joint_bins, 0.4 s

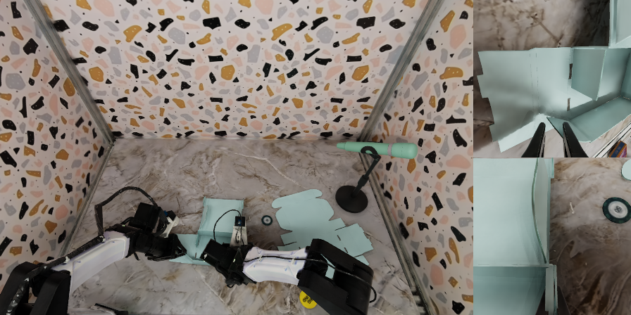R joints 65 106 56 -23 38 62, 248 -29 26, 66 -6 -75, -7 -100 2, 5. L joints -14 80 35 -30 29 -17, 217 164 34, 11 -53 -84, -5 -85 53, 16. Camera -74 -29 859, 65 2 -76, 2 -100 -1

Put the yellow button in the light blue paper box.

128 129 128 129 128 128 0 117 137 135 132 126 119 45
